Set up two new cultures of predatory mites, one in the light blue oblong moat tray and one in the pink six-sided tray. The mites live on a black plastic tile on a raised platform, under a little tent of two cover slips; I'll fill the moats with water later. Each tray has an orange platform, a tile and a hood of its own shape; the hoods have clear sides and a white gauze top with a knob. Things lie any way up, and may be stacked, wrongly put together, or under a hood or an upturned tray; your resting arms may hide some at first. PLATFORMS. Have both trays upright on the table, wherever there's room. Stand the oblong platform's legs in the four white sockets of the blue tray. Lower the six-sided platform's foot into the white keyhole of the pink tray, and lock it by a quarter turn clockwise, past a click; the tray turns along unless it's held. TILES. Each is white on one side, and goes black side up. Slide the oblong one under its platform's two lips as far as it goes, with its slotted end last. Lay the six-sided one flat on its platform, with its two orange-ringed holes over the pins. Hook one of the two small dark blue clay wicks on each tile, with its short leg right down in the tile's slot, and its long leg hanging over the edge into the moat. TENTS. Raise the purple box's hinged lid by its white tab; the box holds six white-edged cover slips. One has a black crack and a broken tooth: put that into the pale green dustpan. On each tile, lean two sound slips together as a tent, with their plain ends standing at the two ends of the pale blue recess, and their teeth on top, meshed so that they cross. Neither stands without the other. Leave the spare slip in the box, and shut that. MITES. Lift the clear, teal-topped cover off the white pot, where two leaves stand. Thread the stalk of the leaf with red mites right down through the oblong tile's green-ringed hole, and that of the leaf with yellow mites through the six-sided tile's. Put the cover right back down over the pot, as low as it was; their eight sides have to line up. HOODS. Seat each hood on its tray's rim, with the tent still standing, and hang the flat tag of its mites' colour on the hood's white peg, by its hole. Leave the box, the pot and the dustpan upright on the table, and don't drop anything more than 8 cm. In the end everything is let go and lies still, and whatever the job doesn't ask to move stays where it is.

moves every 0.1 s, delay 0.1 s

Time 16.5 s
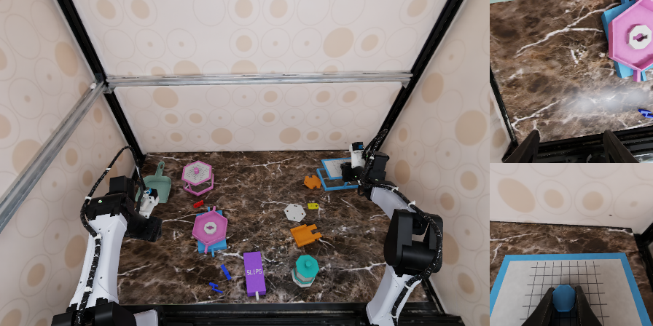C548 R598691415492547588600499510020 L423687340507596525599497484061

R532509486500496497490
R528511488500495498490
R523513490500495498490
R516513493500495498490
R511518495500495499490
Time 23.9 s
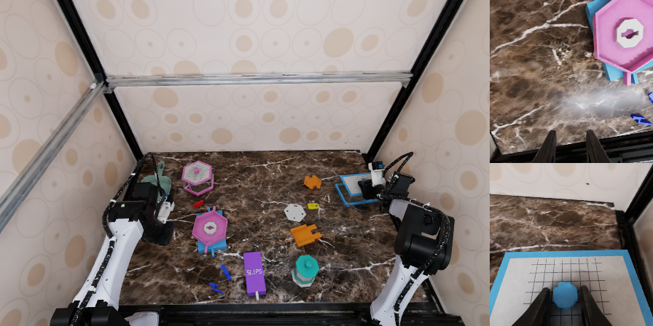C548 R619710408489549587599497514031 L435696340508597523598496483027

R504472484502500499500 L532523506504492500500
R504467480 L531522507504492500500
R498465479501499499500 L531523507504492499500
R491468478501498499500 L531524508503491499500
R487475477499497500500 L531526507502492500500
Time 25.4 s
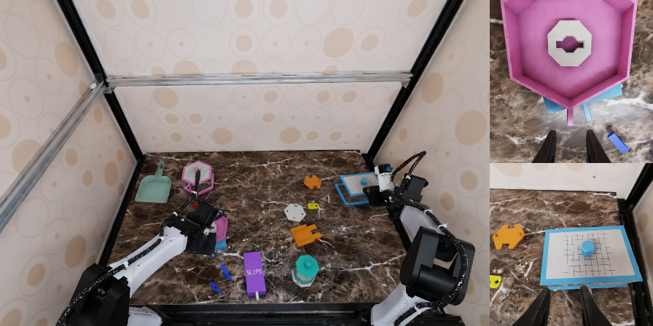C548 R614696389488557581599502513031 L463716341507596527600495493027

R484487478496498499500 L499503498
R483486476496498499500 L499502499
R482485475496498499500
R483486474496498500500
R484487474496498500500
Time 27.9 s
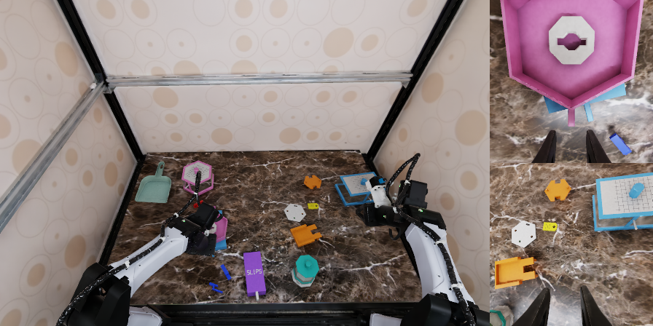C548 R593684358482576563598510515031 L462717341505596527600496494027

R496489497
R497490497
R497489498
R497489498
R497490499
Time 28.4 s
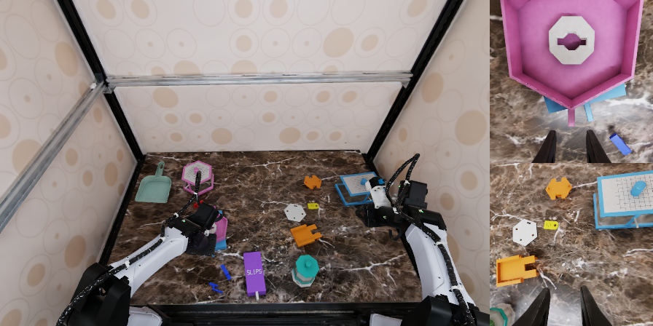C548 R593684357482576563598510516031 L462717341505596527600496494027

R498493499
R499497500
hold
hold
hold
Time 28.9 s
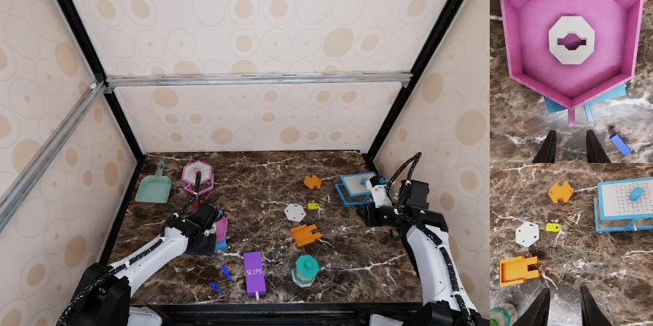C548 R592681357482575564598509516031 L462717341505596527600496494027

L500506501
L500512502
L499515503
L501511504
L501507506
L502506507
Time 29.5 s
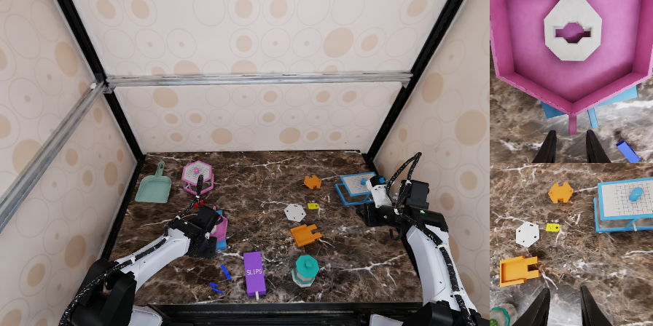C548 R592681357482575564598509516031 L462721340504597526600497493027

L501507506
L500508505
L500508505
L501507505
L501504504
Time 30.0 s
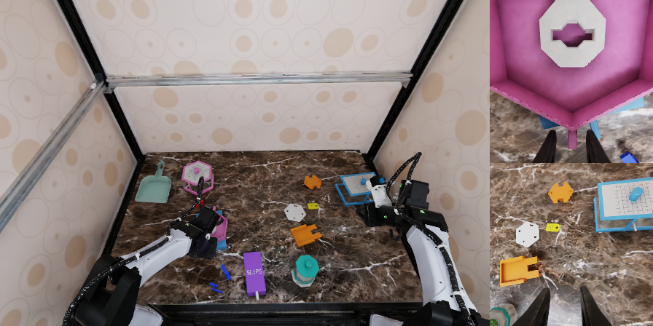C548 R592681357482575564598509516031 L462725341505596526600497493027

L501501503
L501499503
L500499502
hold
hold
hold
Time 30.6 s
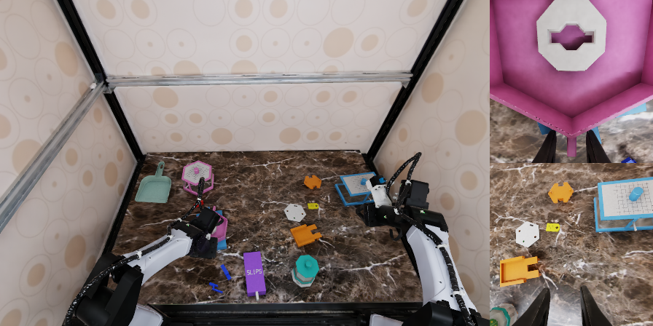C548 R592681357482575564598509516031 L462725342505596527600497493027

hold
hold
hold
L501500500500500500473
L500500500500500500473
L500499500500500500491
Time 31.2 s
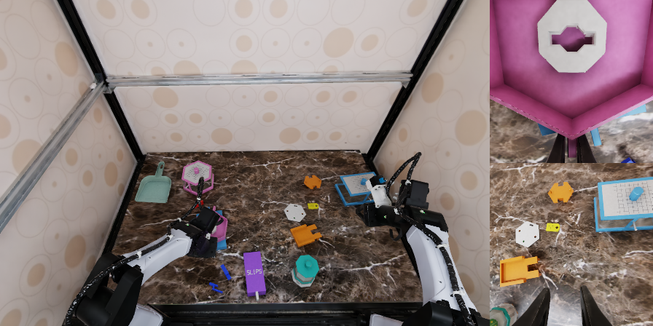C548 R592681357482575564598510516031 L462725342505596527600496493008

L500499500500500500494
L500500500500500501494
L500500500500500500494
L500499500
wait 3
L501495502
L502490504501500500494
L502485504
L502480504
L502466503
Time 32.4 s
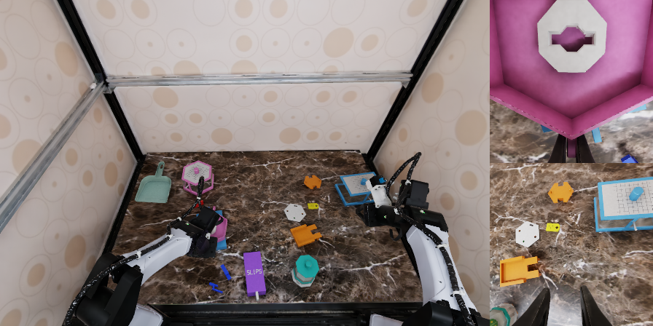C548 R592681357482575564598510516031 L462725341504597525600497493008

L501454502502500499494
L501459502
L501472502
L500487499
L500493499
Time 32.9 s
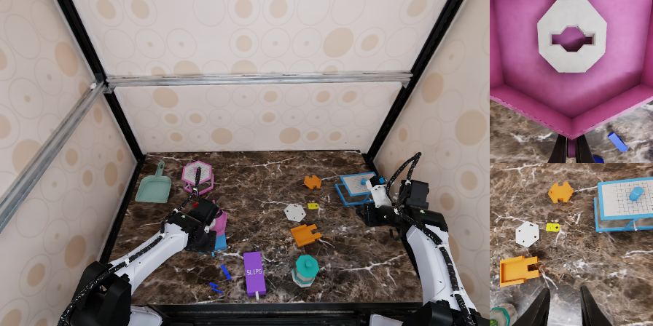C548 R592681357482575564598510516031 L462715341504597525600497493008

L502492503
L503491505503500499494
L503491506503500499494
L502492506503500499494
L501495504
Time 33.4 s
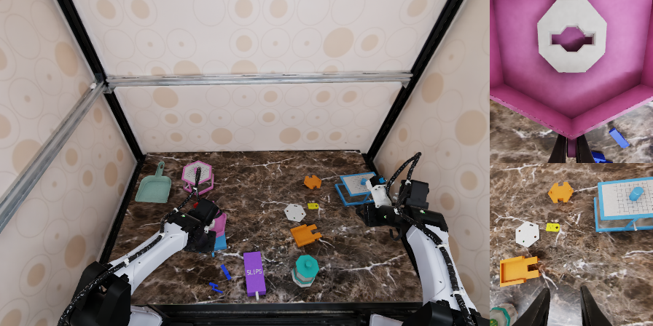C548 R592681357482575564598510516031 L462714341504597525600497493008

L500497502
hold
hold
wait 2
L503499506501506500494
L506498510501513500494
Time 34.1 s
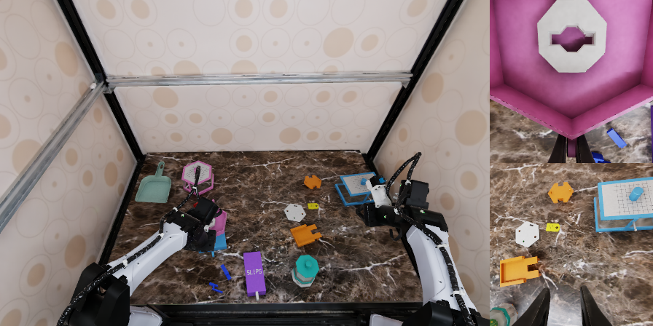C548 R592681357482575564598509516031 L462713342505596526600497493008

L510497515501520500494
L513498518500524500494
L514500519499527501494
L515501519498528500494
L515501518499529500494
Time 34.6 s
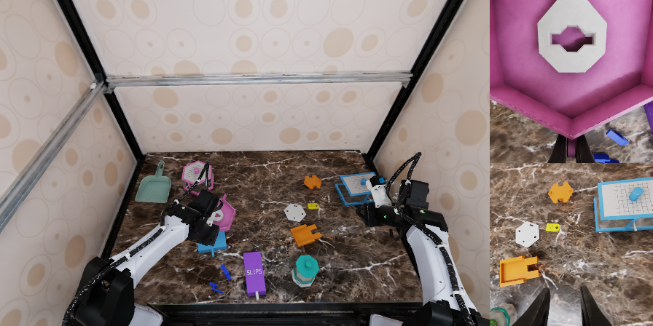C548 R592681357482575564598509516031 L466709348511596526595498470008

L515501516498529500494
L515502514498530500494
L515503514497530500494
L515505514497530500494
L515506513497530500494
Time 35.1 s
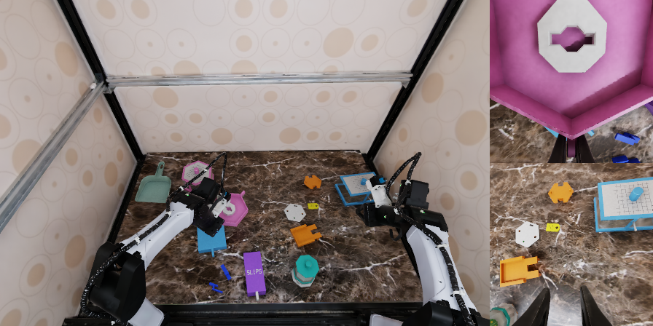C548 R592681357482575564598509516031 L471707357518596523580500440008

L515507512497530500494
L515507512496530499494
L515509512496530499494
L515511511496530499494
L515514509496530499494
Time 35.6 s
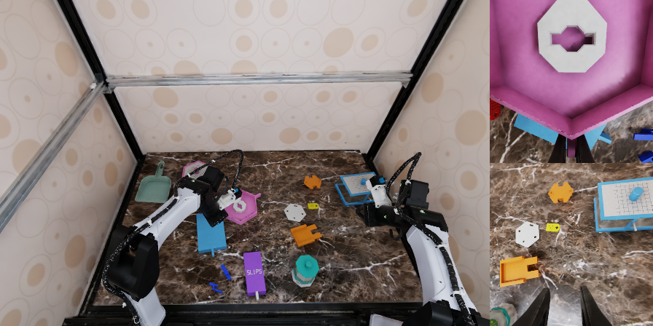C548 R592681357482575564598509516031 L476706367523596516553502415008

L516515509495530499494
L516519509495530498494
L515522510495530498494
L514528507495528498494
L513531505494526498494
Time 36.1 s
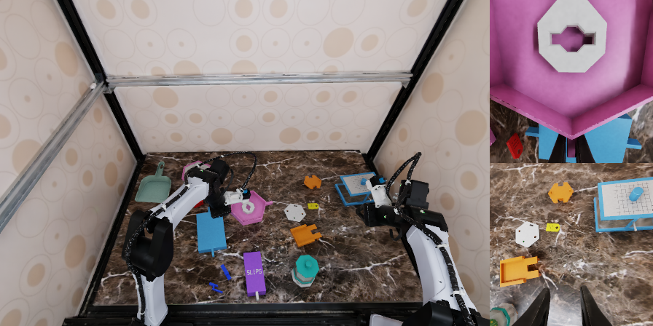C548 R592681357482575564598509516031 L481710374524597509524503403008

L512528501494521497494
L510526498494516497494
L508523496494512496494
L508522496495509496494
L508521496495507496494
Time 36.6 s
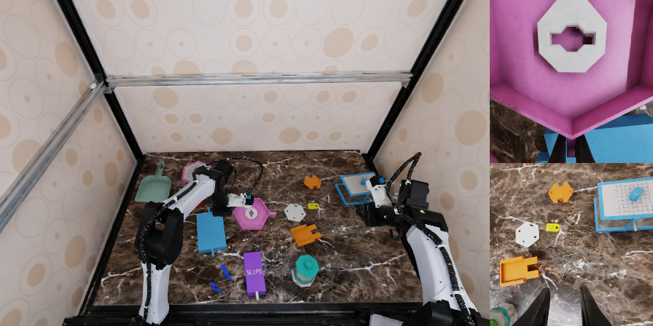C548 R592681357482575564598509516031 L484718377524597502502502400008

L508520497495505496494
L508520496494505496494
L508521496494505496494
L508521496494505496494
L508517495494503495494
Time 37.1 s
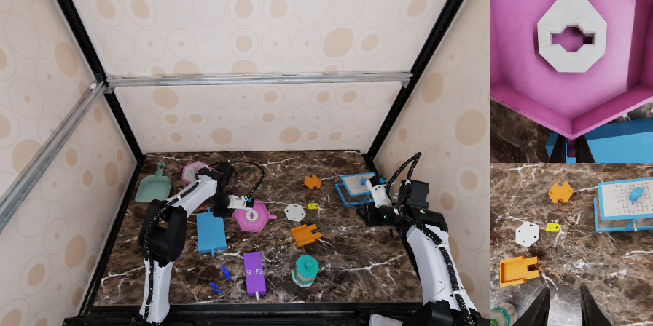C548 R592681357482575564598509516031 L485721378523597501496502400008

L507514494495502495494
L507511494495502495494
L507511493494501495494
L506511491494501495494
L506511491493501496494
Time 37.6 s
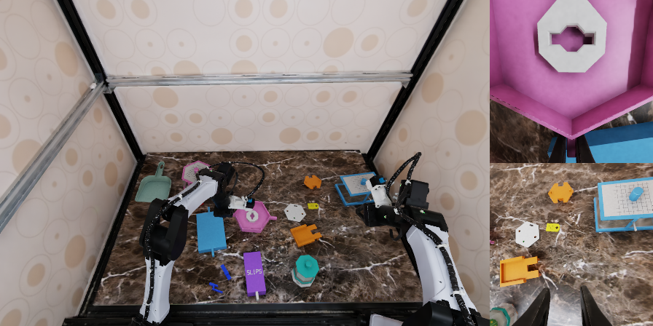C548 R592681357482575564598509516031 L485722379524597502495503400008

L505511492494501496494
L503510493495501498494
L501505495497500499494
L499502496
L498501497
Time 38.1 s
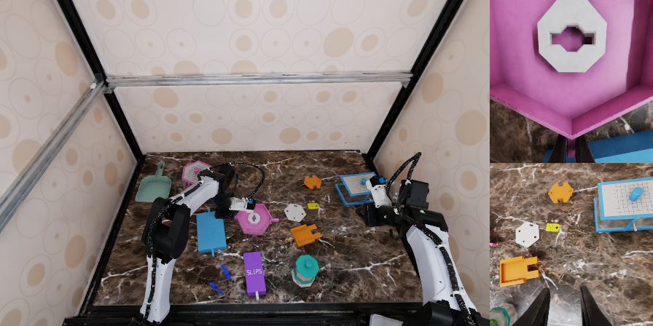C548 R592681357482575564598509516031 L487725377527596497494499400008

L498501497
L498500498
L499500498
hold
hold
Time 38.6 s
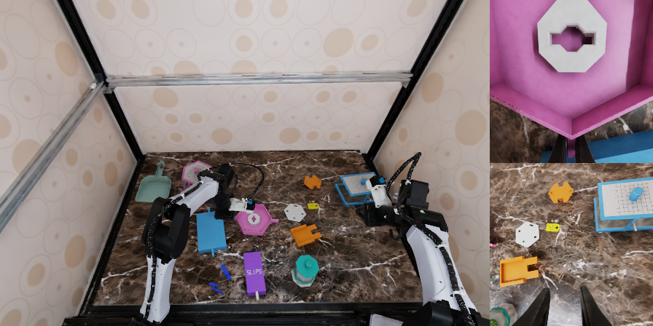C548 R592681357482575564598509516031 L487725377527596496494498400008

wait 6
L500503500
L500507500
L500506501
L501506504
L501507506
L501508505
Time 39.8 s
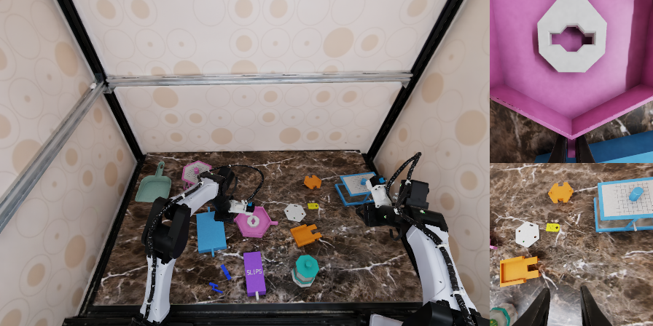C548 R592681357482575564598509516031 L486727376527596495494496400008

L501510504
L501511505
L501512505
L501510505
L500509504
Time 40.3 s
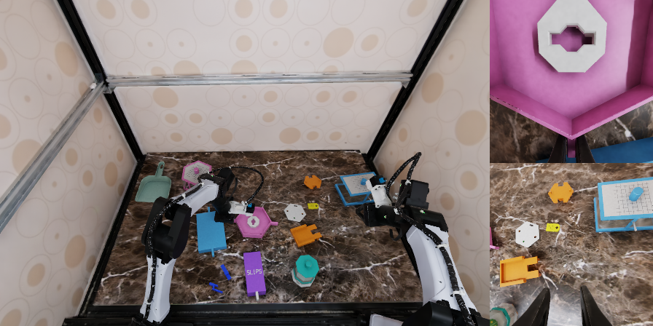C548 R592681357482575564598509516031 L486729376527596496494497400008

L500509503
L500508503
L500508503
L500508503
L500507503
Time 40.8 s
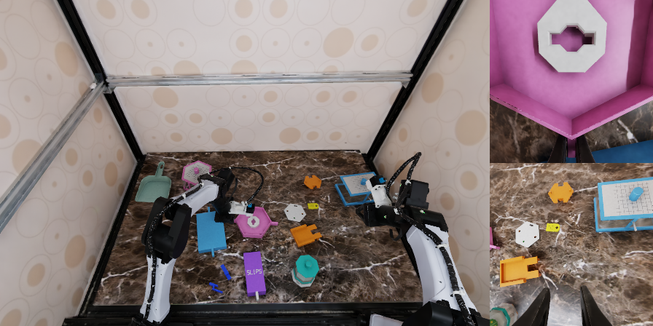C548 R592681357482575564598509516031 L486729376527596496494498400008

L500506502
L499503501
hold
hold
hold
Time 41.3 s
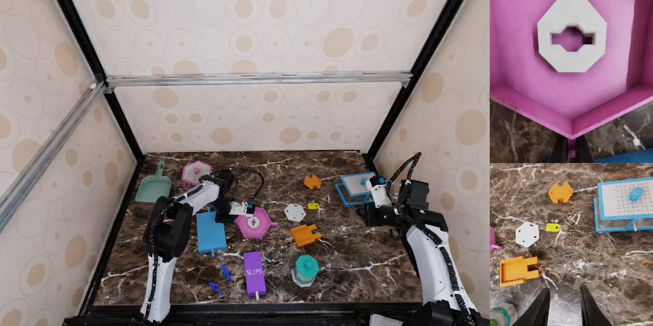C548 R592681357482575564598509516031 L487731377527596496494498400008

hold
L499499500500500500514
L499499500500500500513
L500499500499500500510
hold
hold
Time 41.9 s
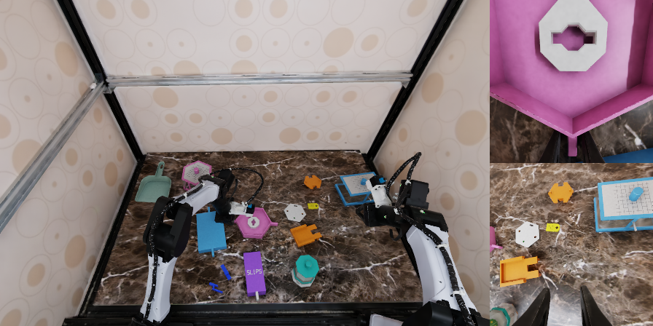C548 R592681357482575564598509516031 L486731377527596496495498400019

hold
hold
hold
hold
hold
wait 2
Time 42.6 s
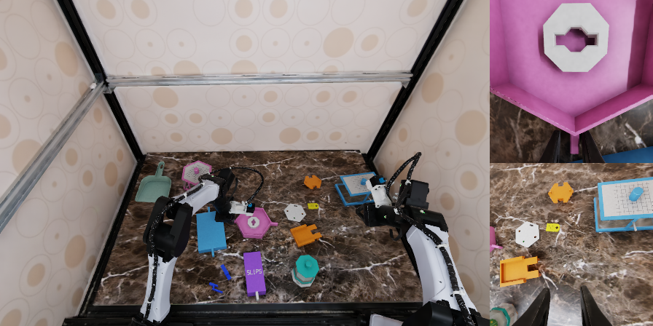C548 R592681357482575564598509516031 L486731377527596496495498400019

hold
hold
hold
R495507512499497499540 L500497502501500500500
R491514525498494498540 L501495503
R491514527499494498540 L501494504
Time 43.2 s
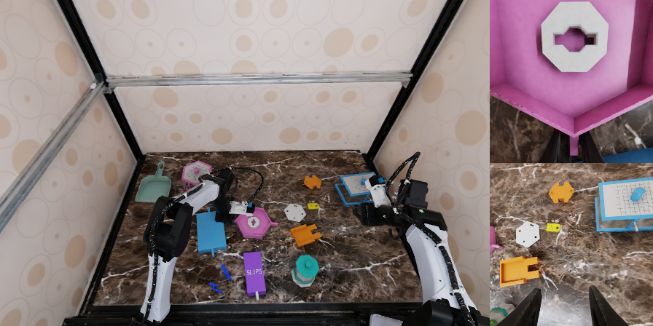C548 R591683358481575563598510518058 L487731377527596496495498400019

R492515531500494496520 L500493502501500500500
R493512533502493495511 L498493500
R491512538502492494500 L497492499
R491515540501491493500 L496484498
R491517539501491493500 L494476498
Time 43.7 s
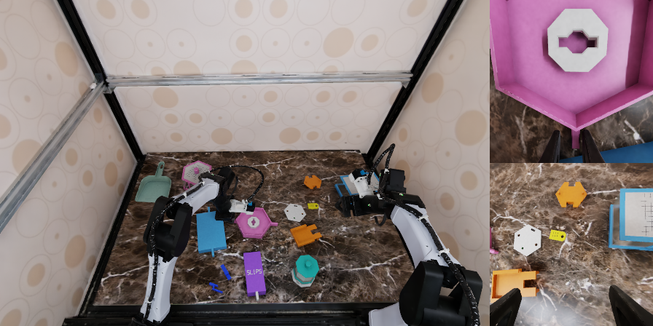C548 R586691372475578557595509529088 L486729378527596496494498400019

R491516538501491493500 L493471496
R491517538501491493500 L489469495502498499500
R491517538501491493500 L486468495504496499500
R491518537501491493500 L484467495506495498500
R491519536500491493500 L484473493506495498500
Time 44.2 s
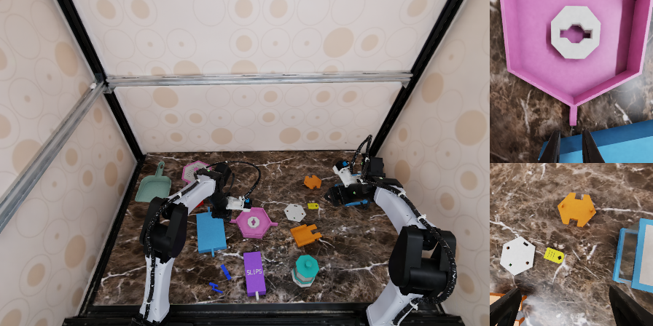C548 R581699388472580554591505540088 L483722378528596497497498400019

R491520536500490494500 L485480492505495498500
R491520535499490494500 L487485493504495499500
R490522532498490494500 L488485495505494498500
R489524530497490493500 L487483496506493498500
R489524527496490493500 L487481497507493498500
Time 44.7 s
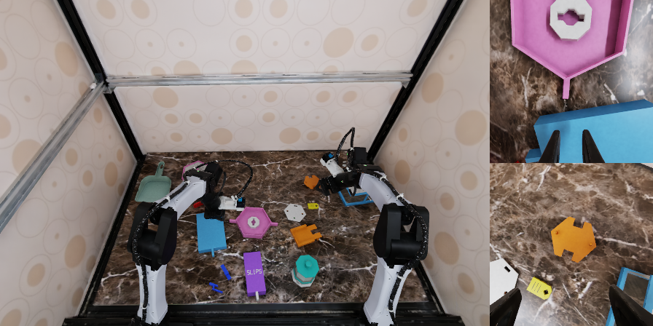C548 R577706404470580552586499551088 L477718374528596500502500400019

R489526527495490493500 L486480498508493497500
R489527526494490493500 L485481498508493497500
R492525519494492494500 L487483498507493498500
R496520504493494495500 L488483498507493498500
R501515492493497496500 L488483498507493498500
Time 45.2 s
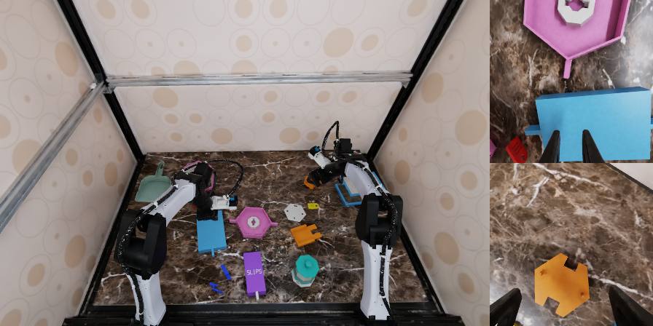C548 R572713418468581549580495560088 L471714373530595506509504400019

R504509489494499497500 L485483496508493497500
R504507492495499497500 L482481496508492497500
R504506493496499498500 L481480496509491497500
R504506494496500498500 L481479497509491497500
R503508494496500498500 L482480496509491497500
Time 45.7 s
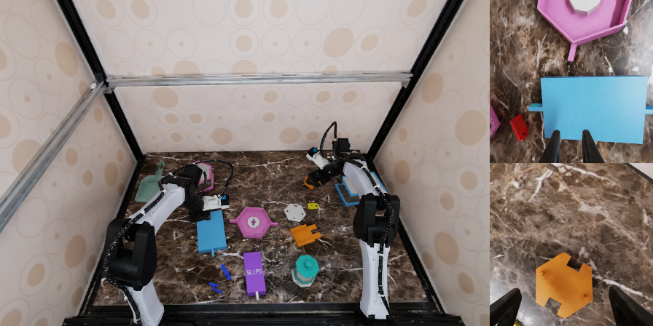C548 R572714417468583546578496562088 L464710371531594514517509402019

R503507495497500499500 L482481497509491497500
R502505497 L484482497509492497500
R501502499 L485483497508493497500
L485483497509493497500
L483483497509492497500
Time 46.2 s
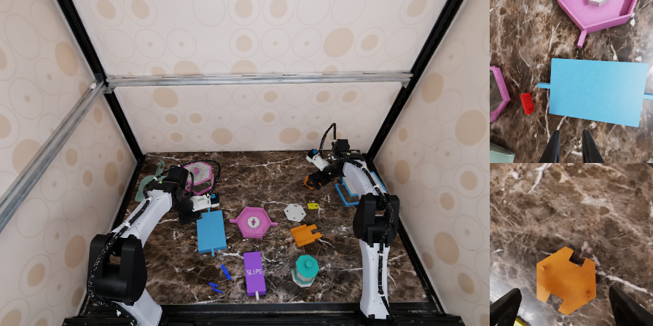C548 R573715415469585543578497562088 L456705370531592523527515405019

L482482496509491497500
L481480497509491497500
L482481497509492497500
L483482496509492497500
L485484496508493498500
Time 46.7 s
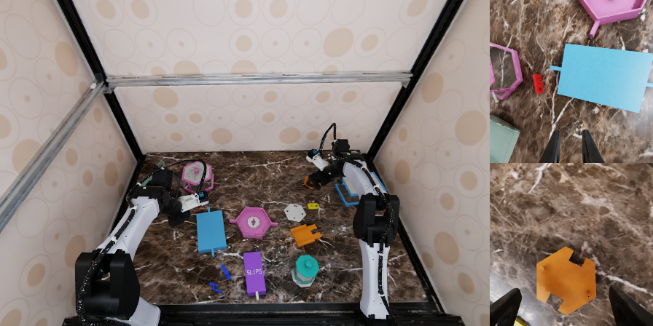C548 R573715415469585543578497562088 L448700368531589532537520409019

L486484497508493498500
L485484497509493498500
L483484496509492497500
L481483495509491497500
L481481497510491497500
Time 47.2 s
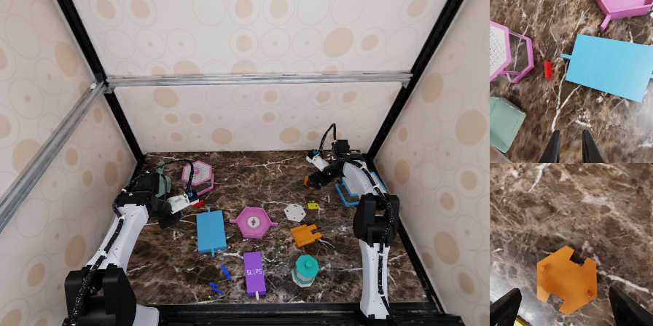C548 R573715415469585543578497562088 L440695366530586541546524415019

L483482497509492498500
L484484497509493498500
L485485497509493498500
L485485496509493498500
L487485497508494498500
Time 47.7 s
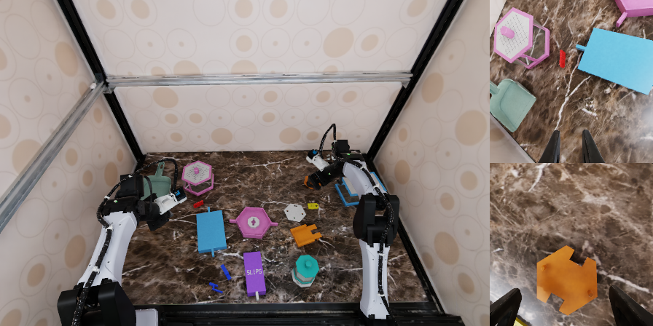C548 R573715415469585543578497562088 L433691364528583548554527421019

L489486499508495498500
L491488500507496499500
L492489499507496499500
L493489499507496499500
L493488499507496500500
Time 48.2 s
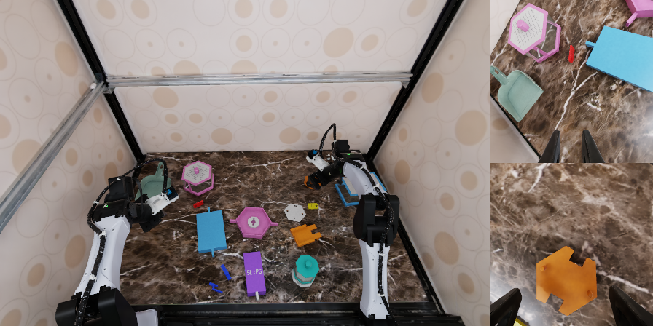C548 R573715415469585543578497562088 L428688363527581553560529425019

L494489499507497500500
L495491500506497500500
L497492500506498500500
L499494501505499500500
L500495501505499500500
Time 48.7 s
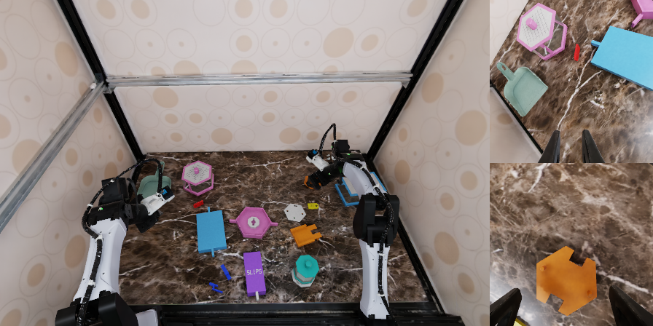C548 R573715415469585543578497562088 L426686362526579556562531428019

L500495501505499500500
L500495501505499500500
L499494502504499500500
L499495503503499500500
L499498503
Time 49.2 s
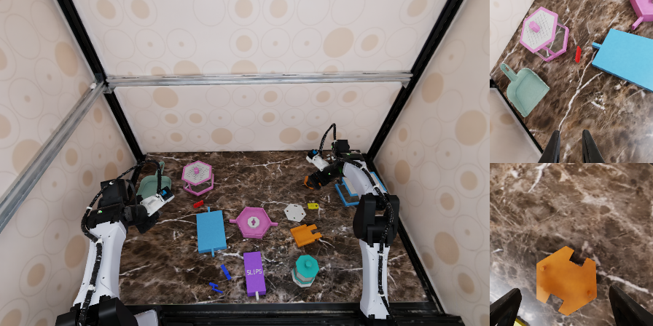C548 R573715415469585543578497562088 L426685362526577558562533429019

hold
hold
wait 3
R499506502
R498512503
R497516504
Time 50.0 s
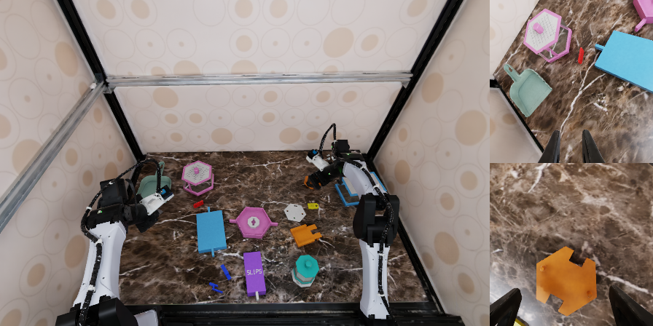C548 R573716415469585543578496562088 L426684363525577559563534430019

R498515504
R497516504
R497514503
R496513504
R495514503
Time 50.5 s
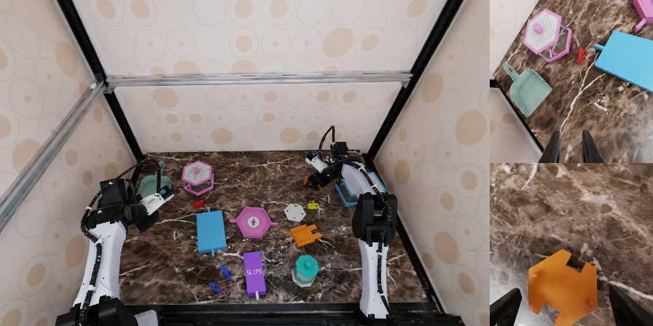C548 R573719417469585544578496562088 L426684363525577559563534430019

R495515503
R495514502
R495511501
R495508501
R496507500
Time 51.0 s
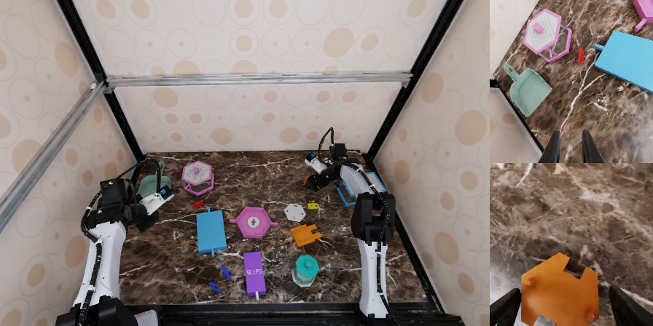C548 R572722417469584544578496562088 L426684363525577559563534430019

R496506500
R496506500
R496506500
R498504500
hold
R501498501
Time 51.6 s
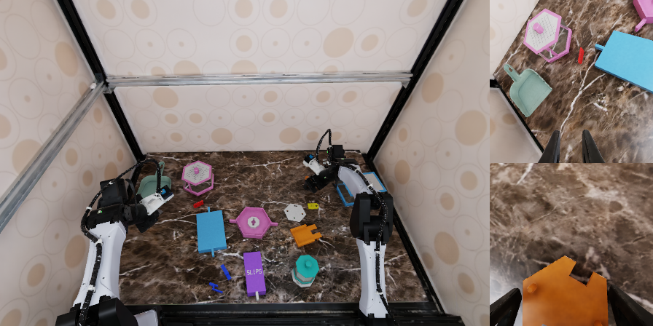C548 R571724417469585543578497563088 L426684363525577559563534430019

R502498501
R502498501
R502498501
R502498501
R501498501
R502498501
R502498501
R501498501
R501498501501500500460
R501498501501500500460
R501498501501500500460
R500498500500500500460
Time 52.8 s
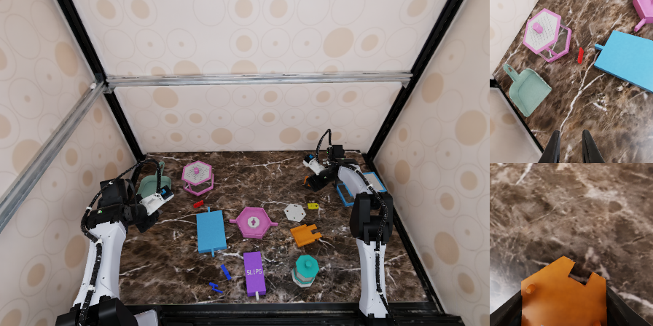C548 R571724417469585543578497562071 L426684363525577559563533430019

R500498500500500500460
hold
hold
hold
hold
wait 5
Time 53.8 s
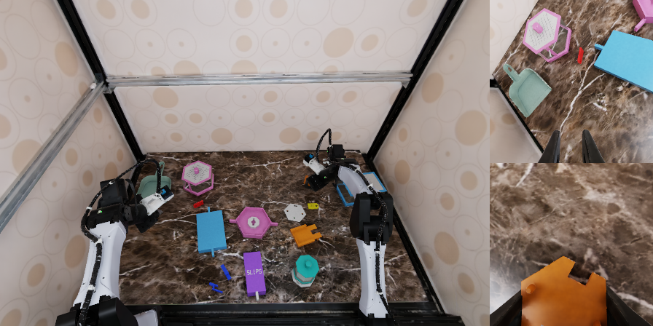C548 R571724418469585543578497562071 L426684363525577559563533430019

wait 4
R500495502501500500490
R500490503502500500490
R500485503
R500483501
R499477497
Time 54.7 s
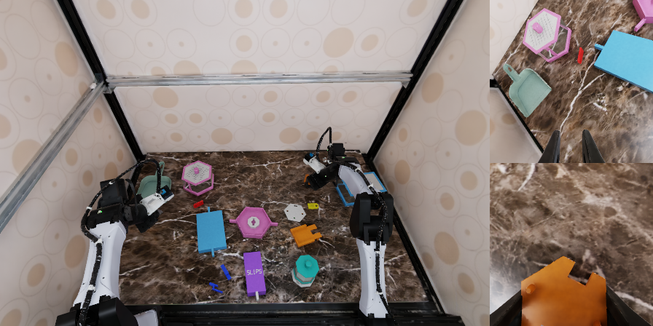C548 R571721418469584544578496562071 L426684363525577559563533430019

R497472494499499500490
R494476491499497500490
R492479490500495500490
R483488483499490500490
R475488478500486500490
